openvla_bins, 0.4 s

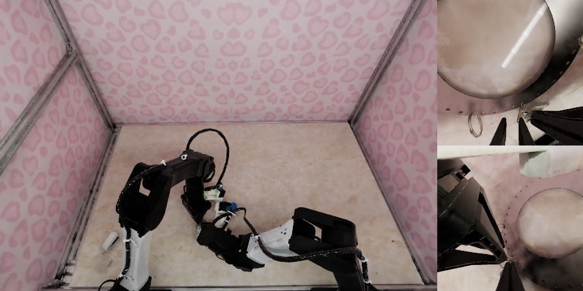R -50 278 876, -48 -15 86, 80 33 50, 1. L -76 260 892, 1 89 46, 57 37 -73, 14. Camera 879, -1 -64 -77

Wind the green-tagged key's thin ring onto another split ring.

128 128 128 128 128 128 0 128 128 128 127 127 128 40
